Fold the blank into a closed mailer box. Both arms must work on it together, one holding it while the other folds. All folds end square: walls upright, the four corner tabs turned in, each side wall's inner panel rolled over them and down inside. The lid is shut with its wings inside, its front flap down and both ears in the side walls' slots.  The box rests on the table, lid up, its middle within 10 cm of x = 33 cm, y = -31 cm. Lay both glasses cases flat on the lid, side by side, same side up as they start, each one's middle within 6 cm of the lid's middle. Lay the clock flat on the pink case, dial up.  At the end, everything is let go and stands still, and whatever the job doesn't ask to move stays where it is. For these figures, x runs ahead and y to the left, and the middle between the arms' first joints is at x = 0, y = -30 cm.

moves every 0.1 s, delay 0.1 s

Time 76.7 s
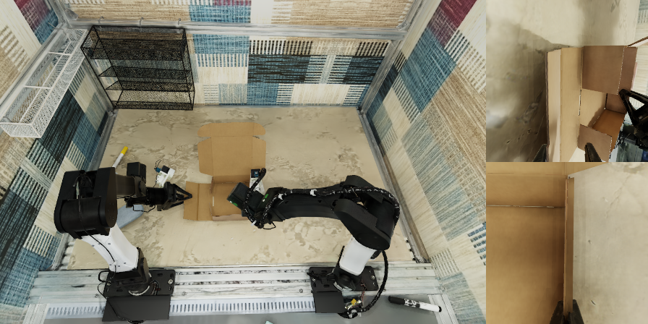C556 R519715352499581559600498505005 L462715354583552522552415504020

L500506500
L497511498496498506487
L493517495492496509487
L492516493490495518500
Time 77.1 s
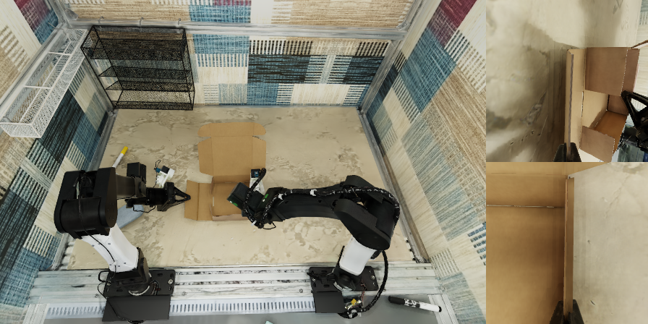C556 R519715352499581559600498505005 L462716354582553522553416504002

L491513491488494526500
L491505491488493535500
L490499492489493540500
L490496493489493543500
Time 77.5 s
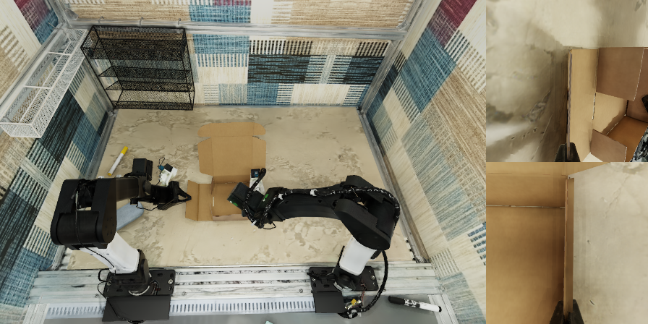C556 R519715352499581559600497505005 L463715354569569522570429505001

L489495493490492544500
L489495493491492545500
L488493492493492545500
L489492492493492545500
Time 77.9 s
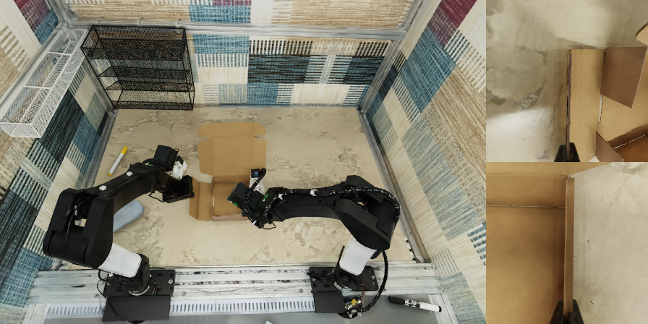C556 R519715352499581559600497505005 L466710354537591520592461505001

L488493492494492546500
L492495495495494544500
L496495496496496542500
L501497500498498534500
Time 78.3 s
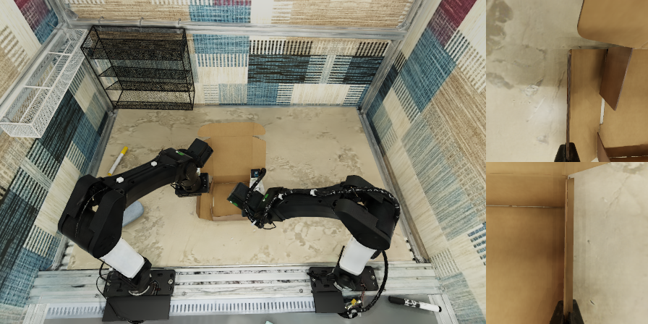C556 R519715352499581558600497505005 L471706355501598518600498506001

L507499502499499527500
L502500502500499517500
L499501501500499510500
L499502497498499504516
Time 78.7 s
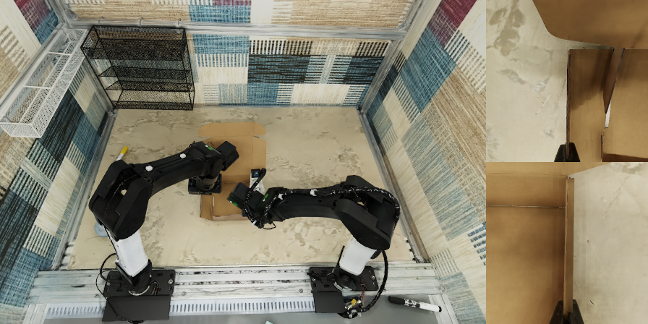C556 R519715352499581559600497505005 L473705355478596516598521505001

L501503493495500502516
L509489499498502494512
L515473507503502487500
L514470511506505480534
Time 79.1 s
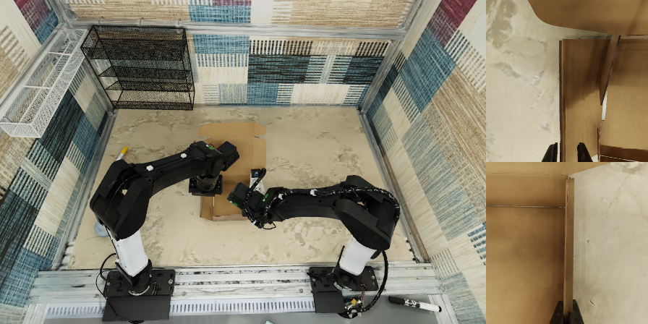C556 R519715352499581559600497505005 L475705353482598512598518504016

L510469513508507475534
L492477514510504470517
L478488512511503468500
L479504510511502468500
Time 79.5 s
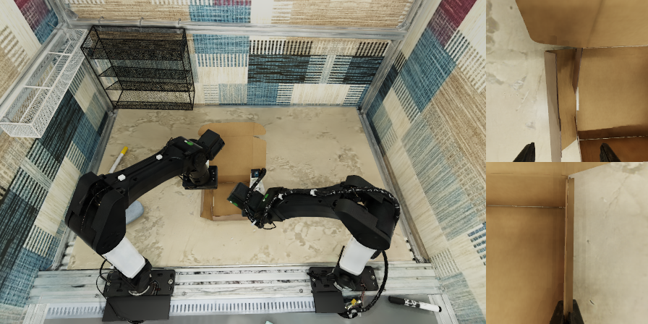C556 R519715352499581559600497505005 L475697355509598518600491502049

L489511513512503467500
L492525507508502473500
L487535500503499478500
L491523502504499486500
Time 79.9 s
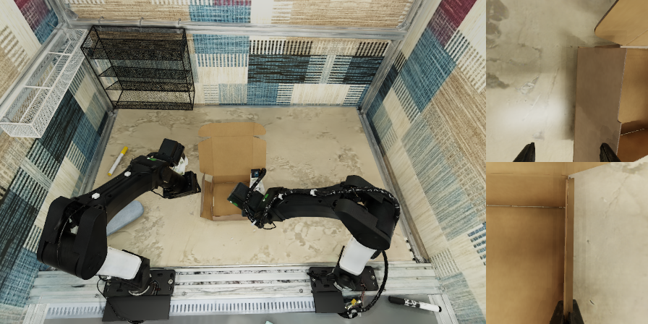C556 R519715352499581559600497505005 L465705353535591521593463507049

L499506508506501492500
L506494514508502496500
L505493514508502498500
L503495510506501499500
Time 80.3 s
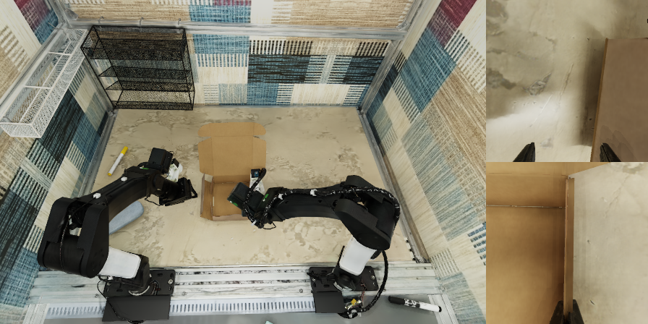C556 R519715352499581559600498505005 L463710352543588521589455509049

L501496509505501500500
L500497507504500500500
L500498504
L500498503
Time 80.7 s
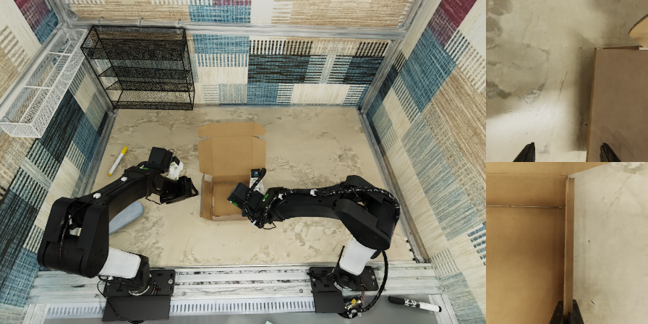C556 R519715352499581558600498505005 L464709354544587524588454506049

L499499501
hold
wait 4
L508505504501498494506
L517508509502496487506
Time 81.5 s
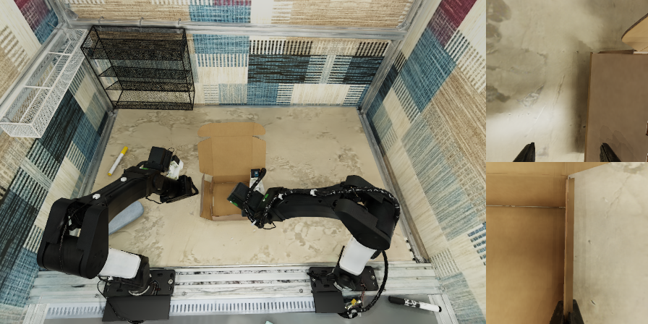C556 R519715352499581558600498505005 L464709355544586526588453505051

L525509507502496488500
L532507505501498491500
L531507501499498496500
L525510498497497501500
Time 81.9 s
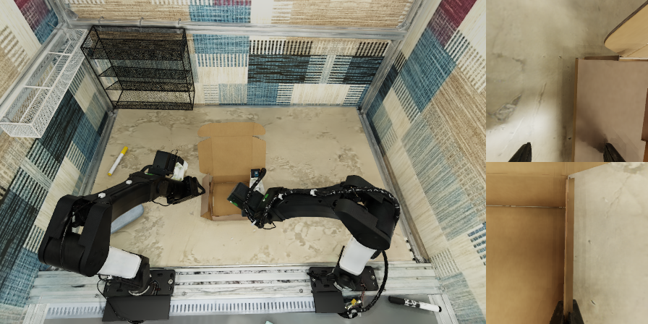C556 R519715352499581558600498505005 L471710356550581529584446505055

L518510498496495507500
L515507499497495511500
L515502503499495514500
L514498506500495515500
